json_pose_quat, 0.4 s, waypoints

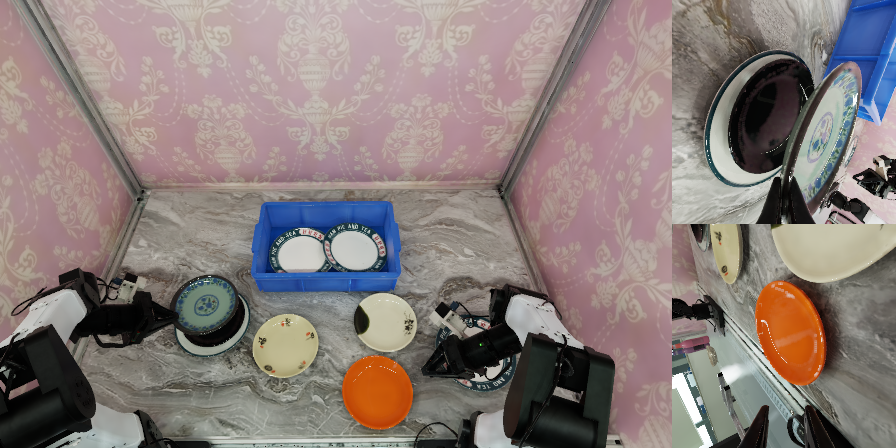R 144 -236 96, -13 75 -65, 11 -64 -76, 26. L 264 316 98, 36 -63 -69, 34 -60 73, 6. Camera -118 -49 887, 63 0 -78, 0 -100 -1
{"right": {"position": [0.144, -0.236, 0.096], "rotation": [0.416, -0.905, -0.079, 0.036], "gripper": 0.026}, "left": {"position": [0.264, 0.316, 0.098], "rotation": [0.381, 0.888, 0.236, 0.102], "gripper": 0.006}}

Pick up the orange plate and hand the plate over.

{"right": {"position": [0.155, -0.237, 0.054], "rotation": [0.409, -0.908, -0.087, 0.012], "gripper": 0.027}, "left": {"position": [0.263, 0.315, 0.097], "gripper": 0.000}}
